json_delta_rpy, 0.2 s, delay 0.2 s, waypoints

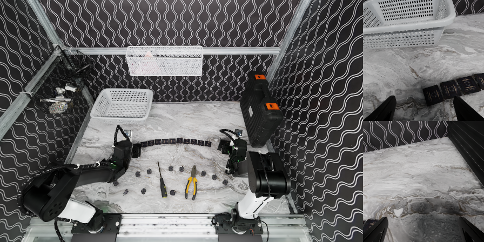R 394 -324 60, 89 -4 -45, -11 -98 -14, 93. L 361 209 91, 88 6 -47, 1 -99 -11, 75. Camera -125 -62 879, 63 0 -78, 0 -100 0

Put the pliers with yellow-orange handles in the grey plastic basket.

{"left": {"position": {"x": -25.8, "y": -44.3, "z": 1.8}, "rotation": {"roll": 0.4, "pitch": 9.5, "yaw": 1.6}, "grip": 0.59}}
